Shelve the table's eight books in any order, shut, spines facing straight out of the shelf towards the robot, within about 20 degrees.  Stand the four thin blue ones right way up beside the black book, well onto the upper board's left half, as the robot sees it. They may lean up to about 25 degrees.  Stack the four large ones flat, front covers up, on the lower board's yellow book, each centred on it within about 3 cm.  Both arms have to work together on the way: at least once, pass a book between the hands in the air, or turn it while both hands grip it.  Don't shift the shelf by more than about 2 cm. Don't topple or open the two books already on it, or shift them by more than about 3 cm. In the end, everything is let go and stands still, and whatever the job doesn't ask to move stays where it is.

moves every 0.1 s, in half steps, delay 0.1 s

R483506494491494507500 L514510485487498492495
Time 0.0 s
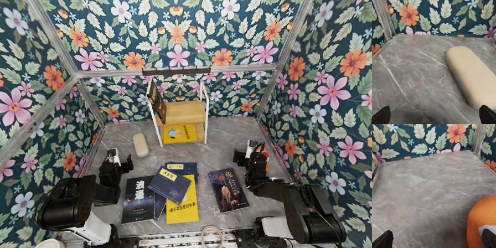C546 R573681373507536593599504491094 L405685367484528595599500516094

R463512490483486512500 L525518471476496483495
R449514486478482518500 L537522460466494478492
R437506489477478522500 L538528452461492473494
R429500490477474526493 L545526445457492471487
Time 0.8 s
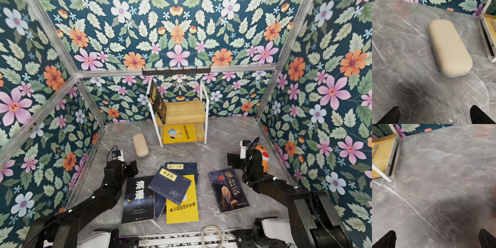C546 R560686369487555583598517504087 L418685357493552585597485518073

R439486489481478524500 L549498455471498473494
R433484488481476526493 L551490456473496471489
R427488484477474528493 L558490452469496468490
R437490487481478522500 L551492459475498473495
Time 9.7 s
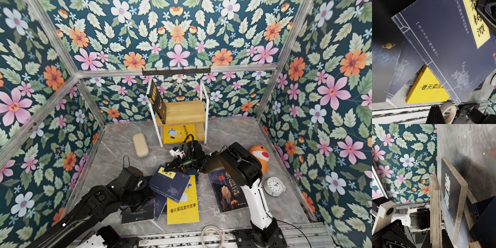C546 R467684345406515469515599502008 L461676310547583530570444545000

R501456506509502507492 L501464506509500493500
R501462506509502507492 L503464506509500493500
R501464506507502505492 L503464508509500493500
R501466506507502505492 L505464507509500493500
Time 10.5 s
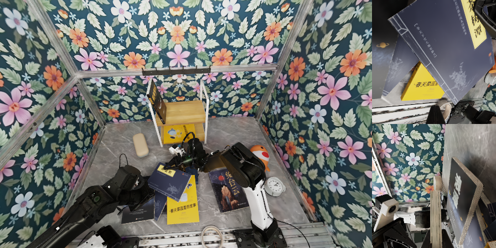C546 R467678345406513469512599506008 L461671311549581533568441543000

R500504504
R500504504
R500504502
R500504502
R500504502
R500504502
R500504502
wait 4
R500504502
hold
R500504502
hold
hold
R511496511500510502492 L509500505503506490514
R524486521500518504492 L517498512506510483507
R535478530501526506492 L526498517509512475506
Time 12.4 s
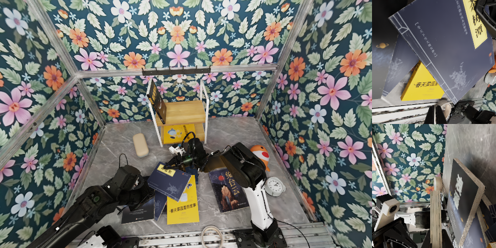C546 R467679346405513470512599506008 L461671311550580533568440542006

R538460539503532508492 L534498516511516471500
R550440542507536513492 L540490523514516463508
R562428543508540515492 L543480531519514458507
R550436534507530513492 L535476526516512464500
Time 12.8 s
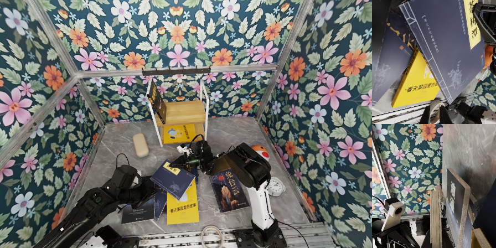C546 R475679350402512485512599502008 L464672314560572535561431538012

R554440536505532513492 L539470529520514462508
R558442535505534513492 L539468533523514460508
R549452526503528510492 L533476526520512466500
R555448530505532513492 L533472528520512464508
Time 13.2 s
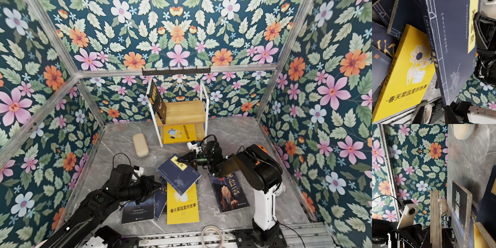C546 R483674354400509500509600502008 L467671318570561538552421533021

R562442535504534515492 L537466532523512460507
R551450526505528513492 L529470527518510466500
R559446531505532513492 L531466528520512464508
R563442533507534513492 L531458530525512461508
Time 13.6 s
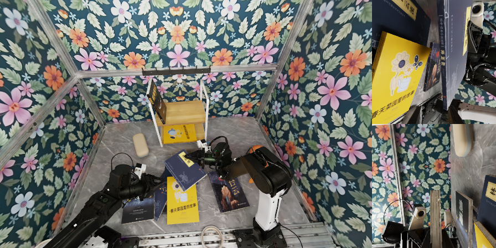C546 R494670358402506516506600500008 L470670323579547540540412524030

R553452526505528511492 L526462523522510464500
R558450521505526511492 L528456523527512461508
R559454513503522510492 L529448525531514457508
R546462503503514508492 L532438536536512452511
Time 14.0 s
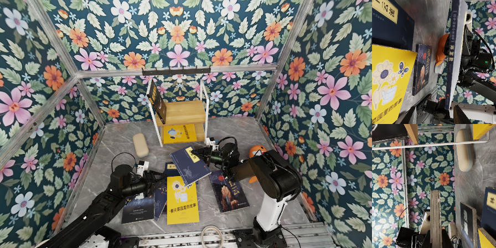C546 R503666362404503529503600499008 L473669328585532541528405517041

R526466505505510507492 L532424538540510452507
R507472505505504507492 L525416527539508460500
R502478500504502504492 L526426519534508464506
R502480500504502504492 L529448509528510469506
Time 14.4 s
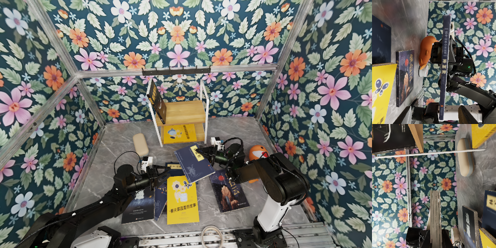C546 R508664362406502534501600499008 L477665335590514542512401507051

R502480500504502504492 L527474507517510474500
R502482500 L524478501512510481500
R502486502 L518470498514506485500
R500492502 L518472498511506489500
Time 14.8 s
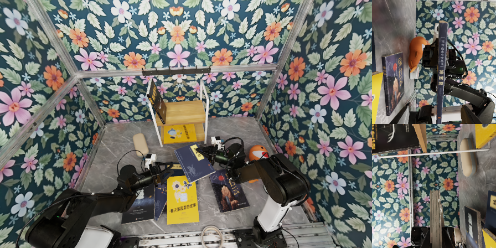C546 R508662362406500534500600500008 L481665338591504541503400503055

L518482502509504491500
L517488508505502493500
L517484512505502493500
L515478512507500493500
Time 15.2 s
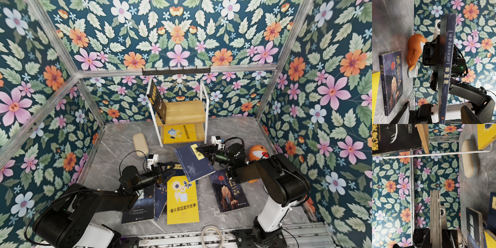C546 R508661363406499535499600501008 L483666338592503539502400503055

L509476509509500493500
L506478505509500495500
L506478505507500495500
L506478505507502495500
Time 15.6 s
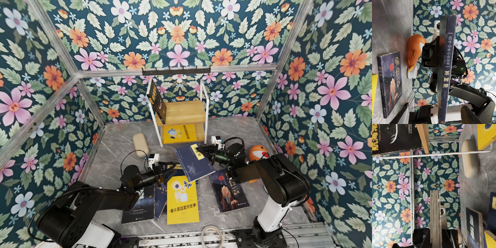C546 R508661363406499535499600501008 L484666338592503540502400503055

L506478503507502495500
L504482502507502495500
L502490500
L502496498
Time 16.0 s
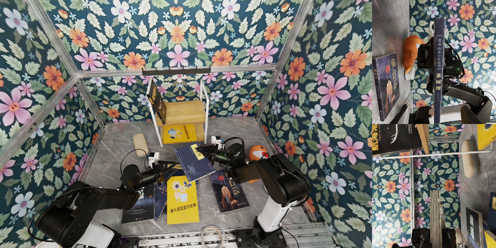C546 R508661363406499535499600501008 L484664339592500540500400500055

L502496498
hold
hold
hold
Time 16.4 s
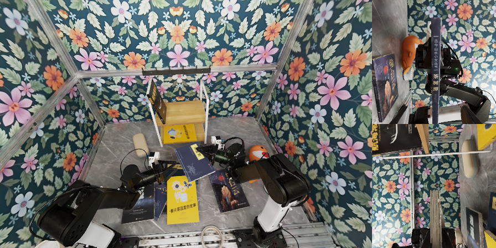C546 R508661363406499535499600501008 L484663339592499540499400500055

hold
L514506504498498504500
L525512511495496506500
L534510516496496504500
L534512524495492506500
L533514528495492506500
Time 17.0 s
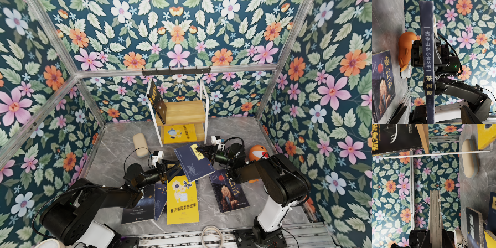C546 R508661363406499535499600501008 L489662339593498537498400499055

L533512528496492504500
L533514530498492504500
L533516528498492504500
L522512521498492504481
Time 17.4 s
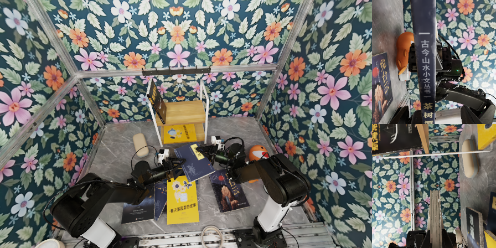C546 R508661363406499535499600501008 L496662341593498536498400499055

L508508515498494504481
L499510512498494504471
L497512512498494504481
L497510512498494504472
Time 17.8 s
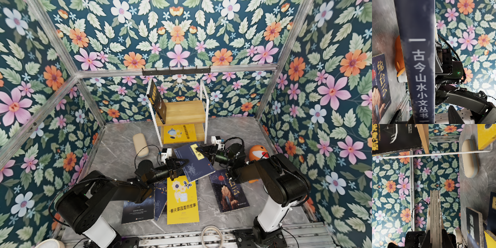C546 R508661363406499535499600501008 L499661342593498536498400499024

L497504512500494502481
L497496512502494500492
L497494512502494500492
R500506498500500498514 L497494512502494500492
R502510496498498498514 L499492512502494500492
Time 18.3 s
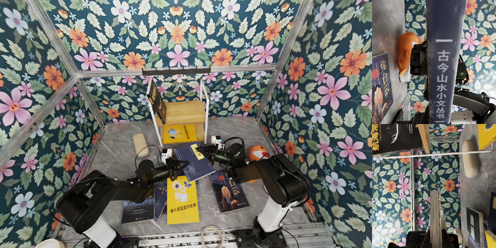C546 R508661363406499535499600501009 L499663342593499536499400500008

R503512492498496498530 L499494512502494500492
R504512486498494498519 L499492510502494500492
R521514476496492498520 L499496510502494500492
R536516466496490496511 L499500510
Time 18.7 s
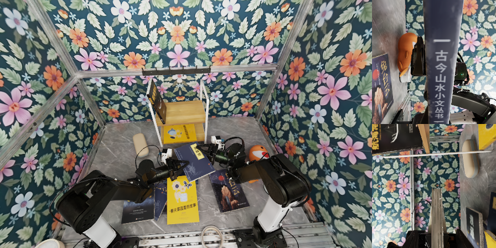C546 R508661362406499534499600501041 L499663343593500537500400501008

R553516460496490498506 L499500508
R556514464496492498500 L499500508
R548516467496492498500 L499498506
R533512472496492498500 L499494506
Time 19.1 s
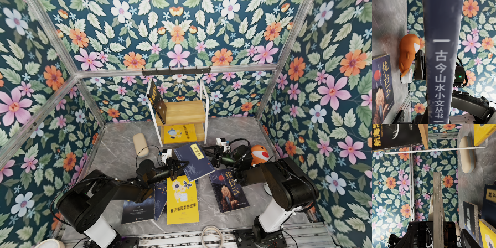C546 R515662358406500533500600501049 L499664343593501538500400502008

R529508479498496500500 L499494506
R526506485 L499494506
R525508489498502500500 L500494504
R525506493 L500492502
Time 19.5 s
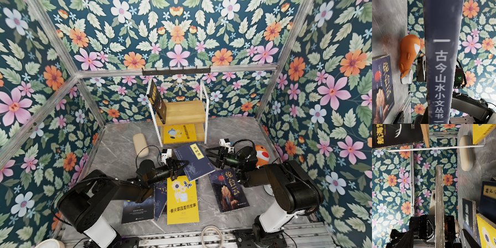C546 R519661357405500532500600502049 L499664344592501539500400502008

R523506493498504502500 L500492502
R525506495 L500492500
R523506495496504502500 L500494500
R517506494 L500494500
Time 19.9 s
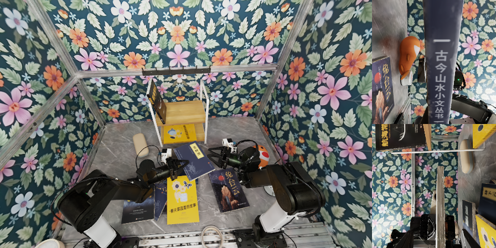C546 R522660357406499534500600503049 L499664344592501540500400501009

R511508493 L500496500
R507512493494500501500
R507514493492500501500
R507514493492500501500
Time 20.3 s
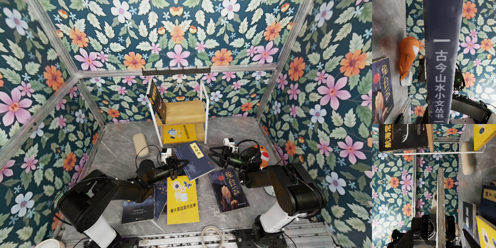C546 R523659357406498535500600505049 L499663344592500540500400500009

R507514493492500499500
R505512494494500499500
R502508498
R502506498
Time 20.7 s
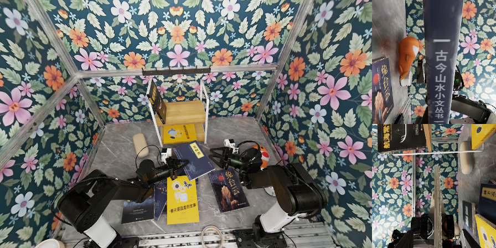C546 R524661356407499536500600503049 L499663344592500540500400500009

R502504500
R500504500
R500504500
hold
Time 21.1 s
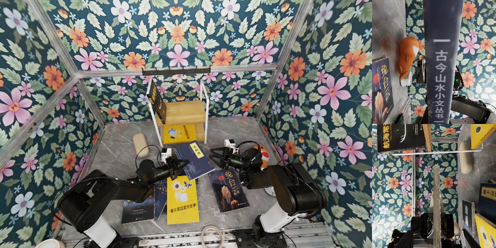C546 R524661356407499535500600502049 L499663344592500540500400500009

hold
L494504501501494510492
L490506503504488521492
L486510502505482529492
L484510502506480533492
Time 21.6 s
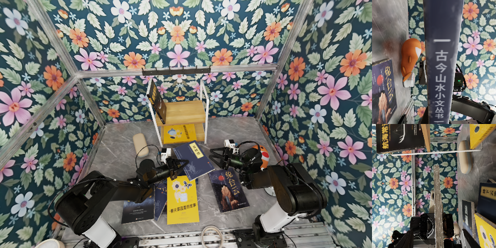C546 R524661356407499535500600501049 L498663345591503542504400498009

L480502502510476537492
L477496503511472542492
L473482507517468544492
L471476511519468544492
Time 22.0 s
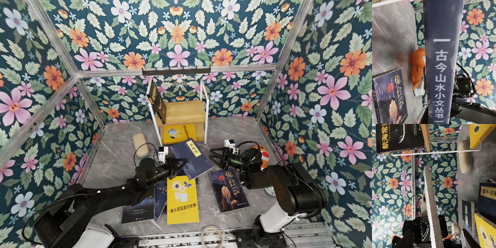C546 R524661356407499535500600501049 L496659344585511552519402490009

L466484516519466546492
L464490516517464548492
L464490518516464550492
L462484520517464548492
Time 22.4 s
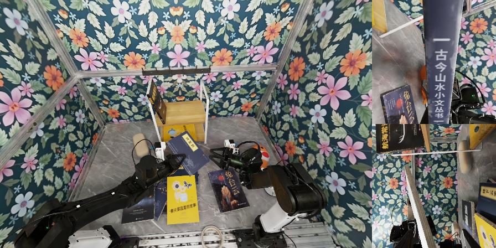C546 R524661356407499535500600501049 L494652346574517565537409482009

L459478522519464546492
L457476523519464546492
L459478524519464548492
L459478526519464548492
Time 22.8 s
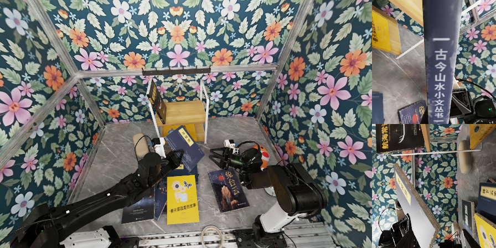C546 R524661356407499535500600501049 L492648349562522576555419479009

L458476529521464549492
L458480531518464550492
L460484534518464550492
L462484534516464550492
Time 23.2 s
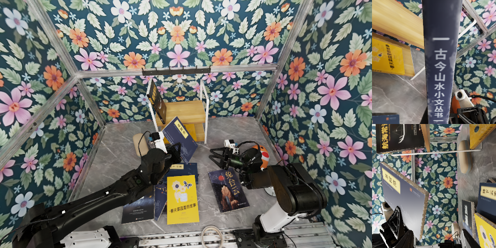C546 R524661356407499535500600501049 L488639354543521588574436479009

L464474536521464547492
L465460538524464541492
L461456542524464541492
L459452544526462541492
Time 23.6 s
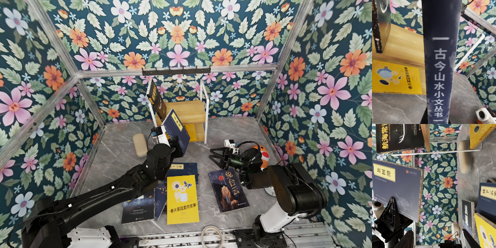C546 R524661356407499535500600501049 L485634360525517595588454485009

L454454549524462541492
L451456555524462541492
L453464557520466536492
L459466558518470532492
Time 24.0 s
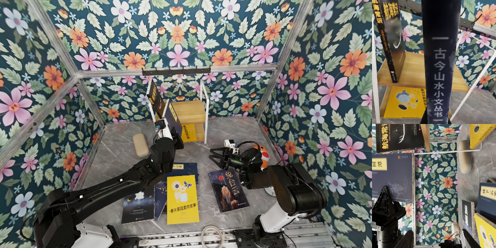C546 R524661356407499535500600501049 L481628367508508599596473495009

L475476560513482524492
L489486563510494517492
L488498573505500511492
L487508581503504508492
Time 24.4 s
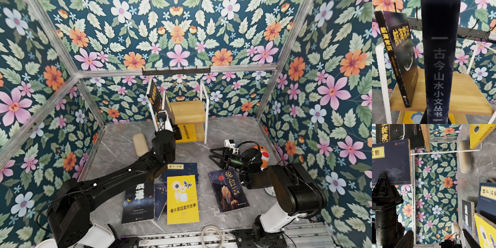C546 R524661356407499535500600501049 L477624378497500600599483503009

L493508562500506504492
L495510562500508504492
L497508566500508502492
L496506568500508502492
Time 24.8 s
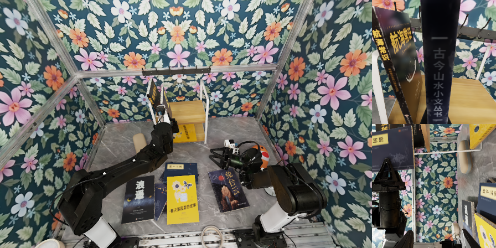C546 R524661356407499535500600501049 L473626387495499600599485505009

L487514575500506502492
L487518577498506502492
L490514567498506502492
L489512565
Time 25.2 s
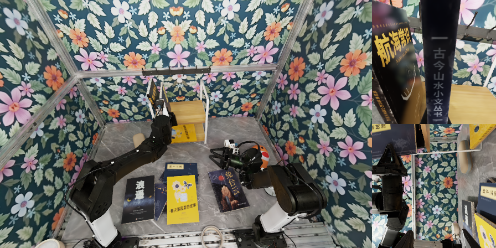C546 R524661356407499535500600501049 L471627401495499600599486504009

L487512563500506502492
L486516555
L485524545500504502492
L488532531496504502492
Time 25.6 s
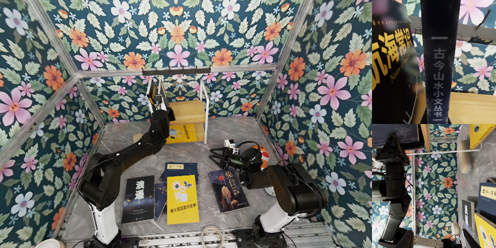C546 R524661356407499535500600501049 L467629411495498600599486505009

L491530523496504502492
L482526514494502501492
L471522509494500503492
L474518501494498501492
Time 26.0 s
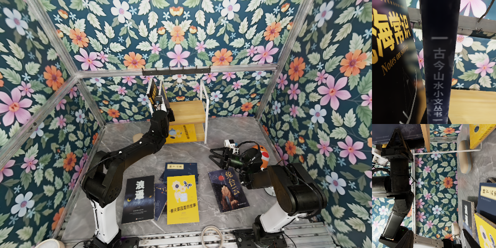C546 R524661356407499535500600501049 L467632413498499600599487502009

L482514496494496501492
L493520493494496501492
L499524494494498503492
L499524494494498503514
